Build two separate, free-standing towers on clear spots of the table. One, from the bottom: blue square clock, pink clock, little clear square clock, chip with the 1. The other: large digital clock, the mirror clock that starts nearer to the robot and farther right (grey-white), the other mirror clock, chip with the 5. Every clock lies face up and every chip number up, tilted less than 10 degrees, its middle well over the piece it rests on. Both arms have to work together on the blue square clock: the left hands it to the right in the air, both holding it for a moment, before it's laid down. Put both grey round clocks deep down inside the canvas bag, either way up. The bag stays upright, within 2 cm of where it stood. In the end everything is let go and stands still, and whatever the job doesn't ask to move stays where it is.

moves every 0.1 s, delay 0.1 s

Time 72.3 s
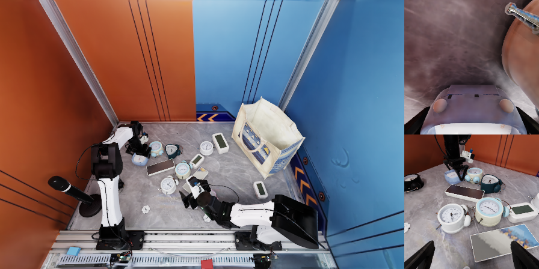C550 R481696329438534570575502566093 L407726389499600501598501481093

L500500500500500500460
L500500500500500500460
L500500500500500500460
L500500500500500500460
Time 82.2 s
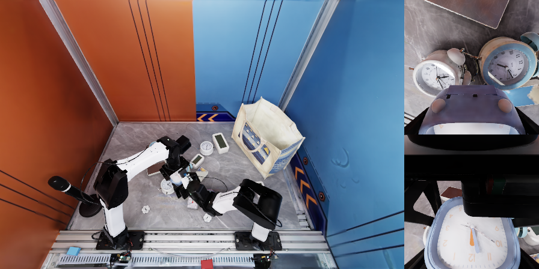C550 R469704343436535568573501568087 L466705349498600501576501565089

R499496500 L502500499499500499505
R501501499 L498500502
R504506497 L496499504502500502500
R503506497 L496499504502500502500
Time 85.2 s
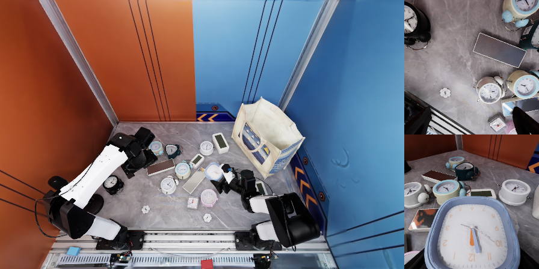C550 R517706349427534559564503577087 L430679344487597519575497566094

R527510503501488499490 L486500496501501506500
R517517502502489499490 L488499497501500505500
R508524499502491499490 L491497498501500503500
R503522498501493500490 L494498499
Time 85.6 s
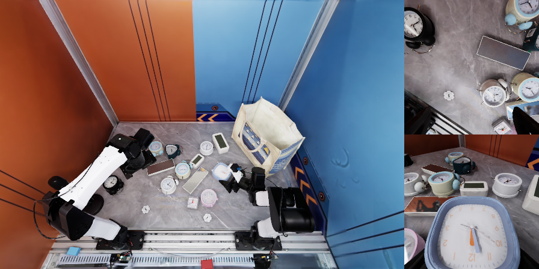C550 R527711350423535554558504581087 L428679344483597520576500565094

R502516501504496500490 L497500498
R502512504506498500490 L499501498
R502514503505498500490 L500501498
R502513502504499500490
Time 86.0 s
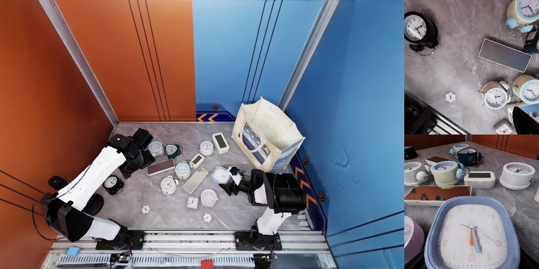C550 R527718349421535549555505584087 L426679344482596520576500565094

R502506503504500500490
R502505502504500500490
R502506502
R502509500
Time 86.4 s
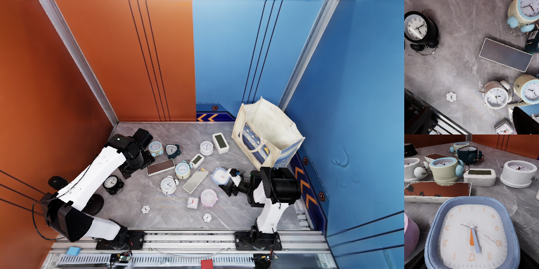C550 R527721350420534550554503584087 L426679343482596520576501565094

R502510500
R502510500
R502510500
R502507500
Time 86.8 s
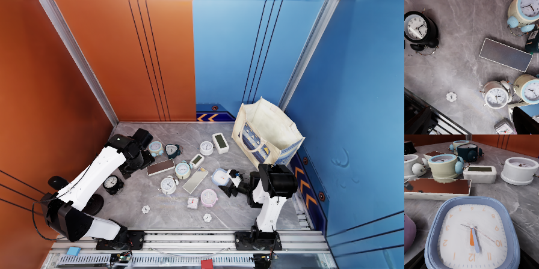C550 R527724350420534550554503584087 L426679343482596520576501565094

R502503500
R502502500
R502503500
R502504499
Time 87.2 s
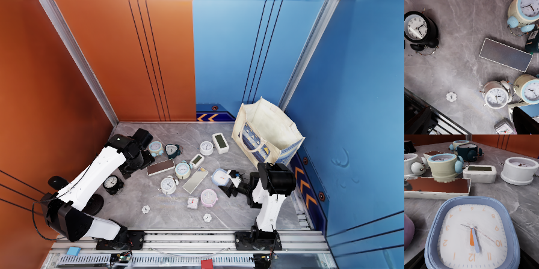C550 R527724350420533550554502584087 L426679343482596520576501565094

R502503499
hold
hold
hold
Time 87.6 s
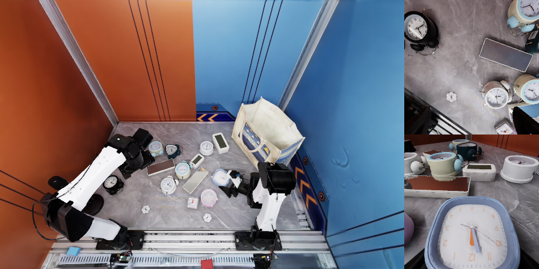C550 R527725350420533550554502584087 L426679343482596520576501565094

hold
R500501500499500500514
R500501500499500500508
R500501500499500500507
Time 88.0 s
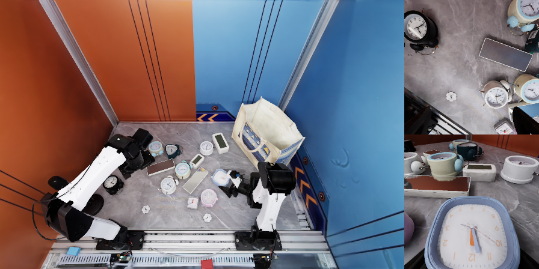C550 R527725350420533550554502584090 L426679343482596520576501565094

hold
hold
hold
hold
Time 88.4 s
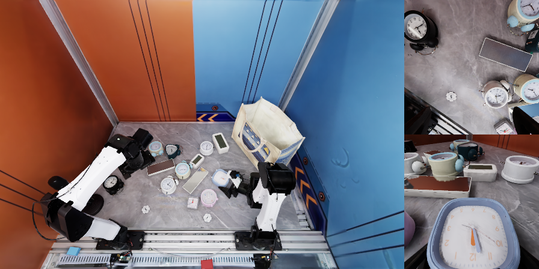C550 R527725349420533550554502584093 L426679343482596520576501565094

hold
hold
hold
R500485501
